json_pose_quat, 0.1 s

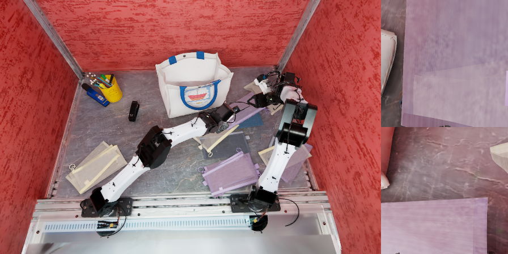R 489 -377 62, 44 48 -76, 47 -84 -26, 66. L 406 -199 20, 57 -29 -76, -77 -51 -38, 2. Camera -115 -40 934, 47 -1 -88, -3 -100 -1
{"right": {"position": [0.489, -0.377, 0.062], "rotation": [0.202, -0.918, -0.192, -0.281], "gripper": 0.066}, "left": {"position": [0.406, -0.199, 0.020], "rotation": [0.027, -0.800, 0.492, -0.342], "gripper": 0.002}}

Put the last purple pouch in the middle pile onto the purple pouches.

{"right": {"position": [0.469, -0.346, 0.119], "rotation": [0.341, -0.889, -0.174, -0.252], "gripper": 0.051}, "left": {"position": [0.401, -0.200, 0.014], "rotation": [0.019, -0.801, 0.500, -0.329], "gripper": 0.001}}
